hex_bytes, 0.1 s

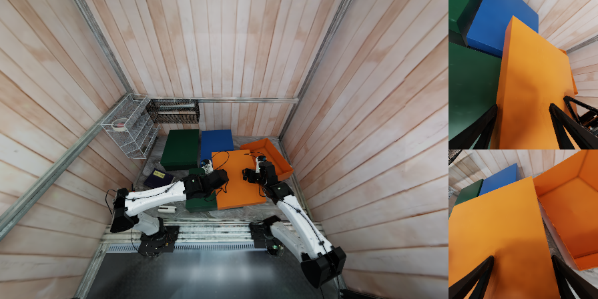R 154 672 387, -28 64 72, 93 36 5, 90. L -27 650 354, 26 65 71, 85 -51 15, 78. Camera 874, 0 77 64, 100 0 0

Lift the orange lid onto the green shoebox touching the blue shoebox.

78577C7EC7F581781603C7F77707AB85181A810269
